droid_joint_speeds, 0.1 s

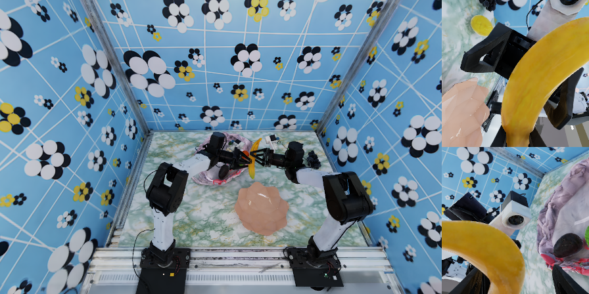R joints 11 101 51 41 -62 56, 391 -78 202, 29 95 -9, 39 -20 -90, 72. L joints -28 113 78 5 69 -62, 345 -58 205, -18 -97 -18, -1 -18 98, 20. Camera -123 72 888, 64 0 -77, 0 -100 -1

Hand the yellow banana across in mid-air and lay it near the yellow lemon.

[0.02, 0.01, 0.02, 0.00, 0.03, 0.01, 0.22, 0.00, 0.00, 0.00, 0.00, 0.00, 0.00, 1.00]
